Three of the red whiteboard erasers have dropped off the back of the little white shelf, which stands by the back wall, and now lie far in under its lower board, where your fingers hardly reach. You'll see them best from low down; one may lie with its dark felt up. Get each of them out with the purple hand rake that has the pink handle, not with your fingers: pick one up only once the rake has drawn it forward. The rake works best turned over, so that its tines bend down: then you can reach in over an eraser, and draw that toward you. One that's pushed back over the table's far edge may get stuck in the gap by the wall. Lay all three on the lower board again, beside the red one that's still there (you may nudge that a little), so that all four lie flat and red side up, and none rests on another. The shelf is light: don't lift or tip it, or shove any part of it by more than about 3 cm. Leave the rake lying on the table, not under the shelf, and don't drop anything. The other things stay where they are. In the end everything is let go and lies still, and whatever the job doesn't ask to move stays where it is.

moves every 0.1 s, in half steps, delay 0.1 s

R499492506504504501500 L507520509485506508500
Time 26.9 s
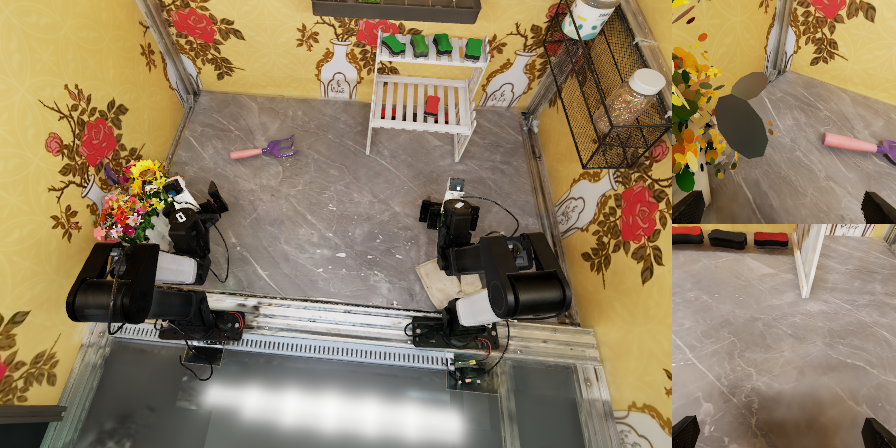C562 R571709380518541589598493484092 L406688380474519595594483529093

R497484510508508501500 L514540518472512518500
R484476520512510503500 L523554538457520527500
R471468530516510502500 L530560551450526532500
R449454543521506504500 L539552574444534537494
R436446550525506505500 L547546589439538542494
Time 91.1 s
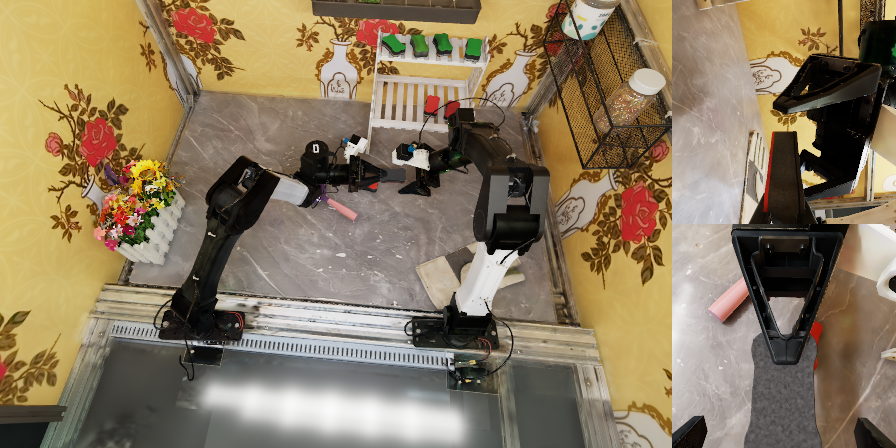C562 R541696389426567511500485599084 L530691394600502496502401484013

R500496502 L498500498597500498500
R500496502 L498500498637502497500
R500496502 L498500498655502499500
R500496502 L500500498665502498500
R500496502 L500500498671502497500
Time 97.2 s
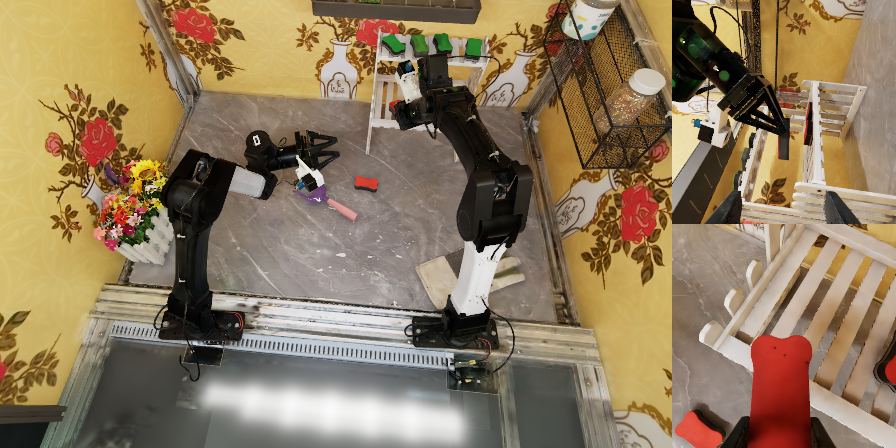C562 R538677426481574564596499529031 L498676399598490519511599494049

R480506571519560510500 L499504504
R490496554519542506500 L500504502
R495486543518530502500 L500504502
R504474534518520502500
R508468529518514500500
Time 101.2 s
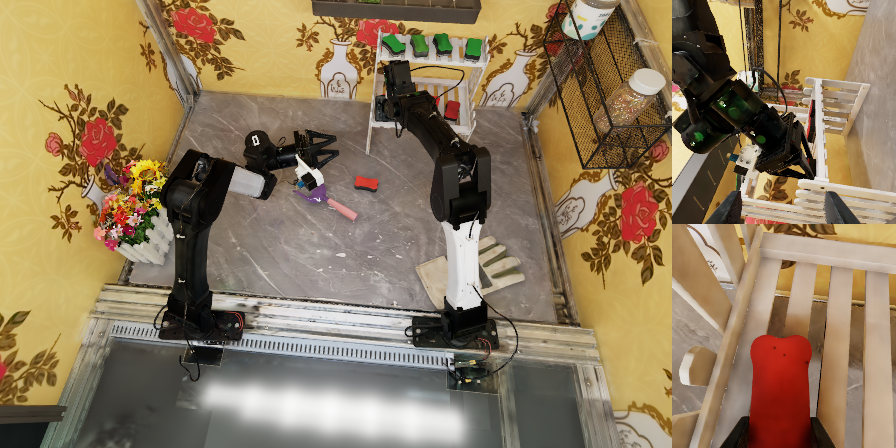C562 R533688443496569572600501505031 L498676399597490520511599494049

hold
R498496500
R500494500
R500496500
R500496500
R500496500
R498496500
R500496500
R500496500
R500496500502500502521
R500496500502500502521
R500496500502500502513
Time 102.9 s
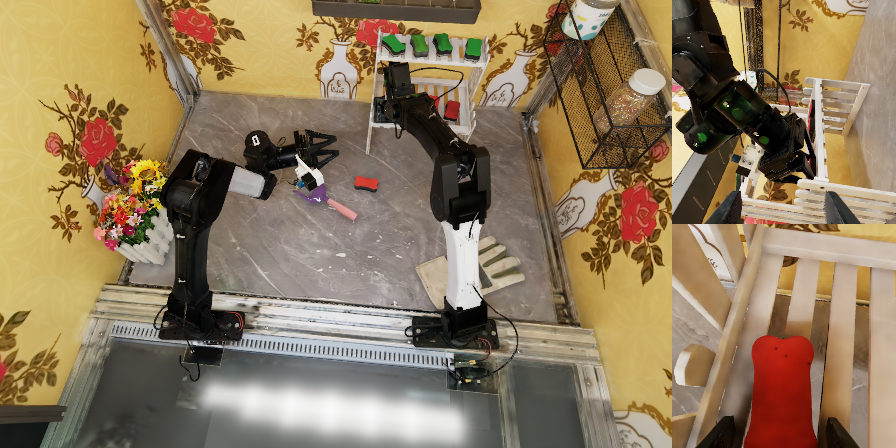C562 R533690443495569572600501506051 L498676399597490520511599494049

R480424434487460494500
R474390417491442493500
R474398390495422493505
R478426372495410493505
R482486369497402490505
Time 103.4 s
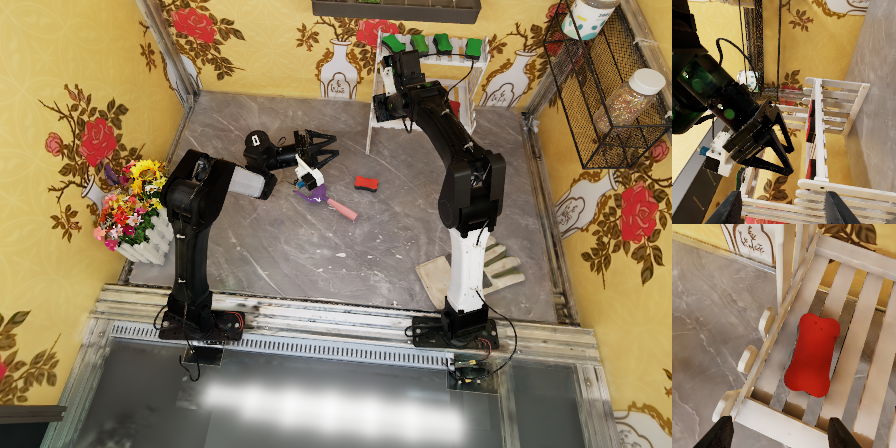C562 R530674428475572564593498537055 L498676399597490520511599494049

R477526378499396492500
R471564393503392496505
R466574407510390501500
R472594417515398508505
R479606424516406514500
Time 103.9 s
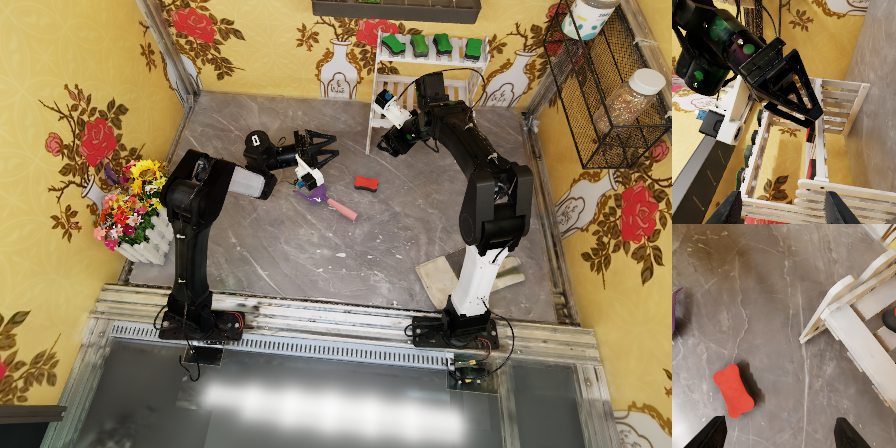C562 R531688407446575538556498583062 L498676399597490520511599494049

R486606435512424517500
R489602447508440517500
R491586461502460514500
R494570465493474511500
R493536477495484509500
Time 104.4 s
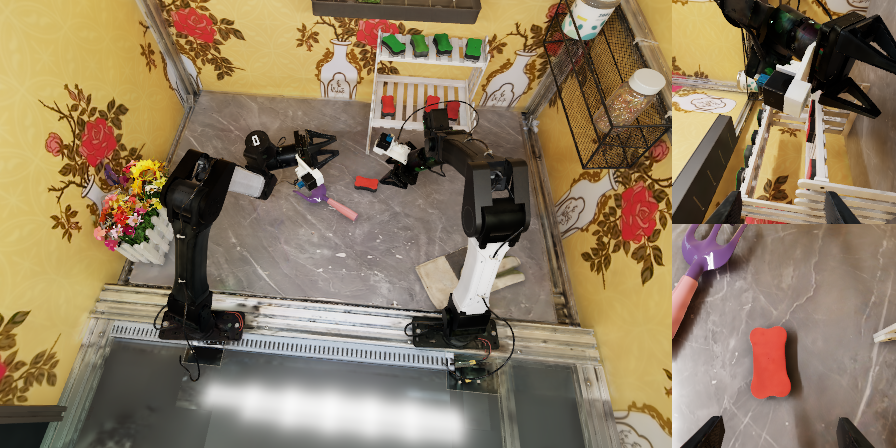C562 R532707398433571520527498596063 L498676399597490520511599494049

R494518485495490509500
R494514485493492507500
R494514485491494507500
R494516483489496505500
R496516484489496505500
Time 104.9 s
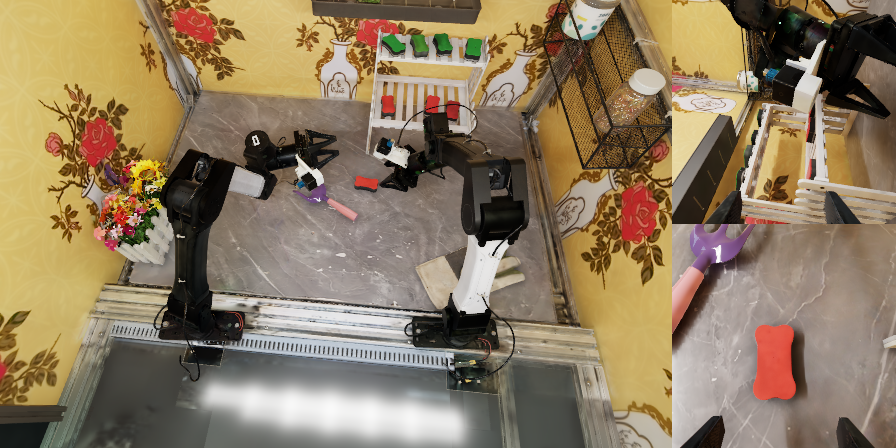C562 R532707398431569520523496597063 L498676399597490520511599494049

R496516484488498503500
R499510488492498503500
R499502494
hold
hold
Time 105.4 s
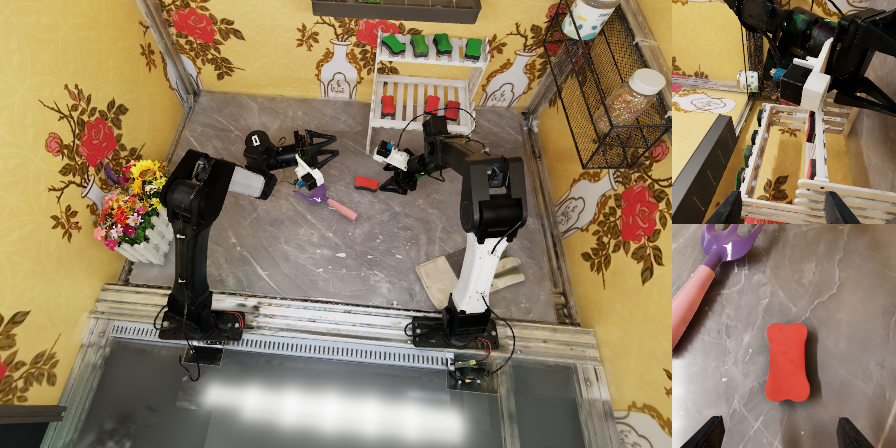C562 R531709396429569516522501598063 L498676399597490520511599494049

hold
hold
hold
R492520517504502500500
R484542532506504499500
R474556531
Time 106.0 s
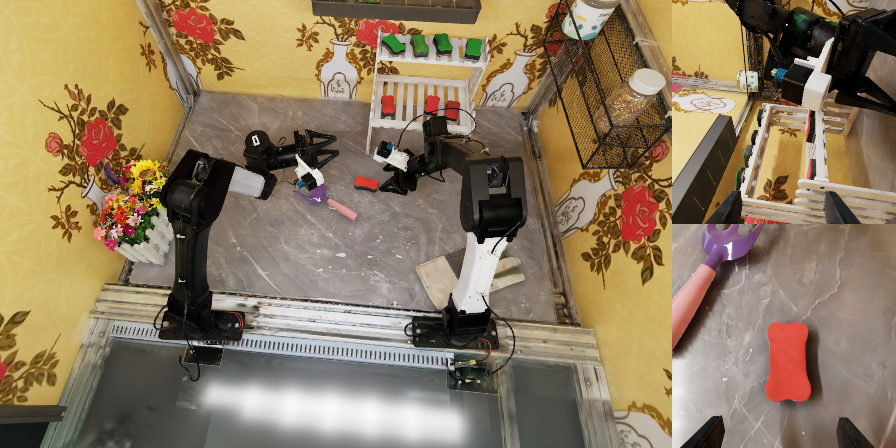C562 R531711397429569516522500597063 L498676399597490520511599494049

R467556526504502500500
R463542511502500498495
R464536500500498498495
R478524501
R490516501
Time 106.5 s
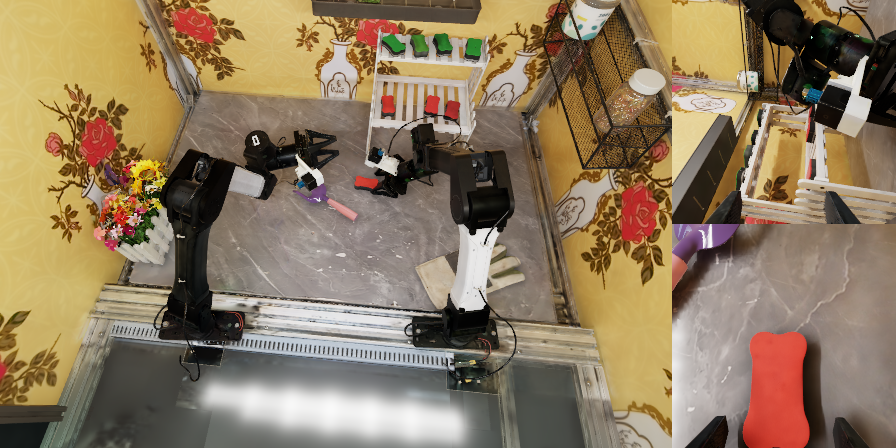C562 R525720399428568515520500598059 L498676399597490520511599494049

R498510500
R498508500
R498508500
R498508500
R500508498
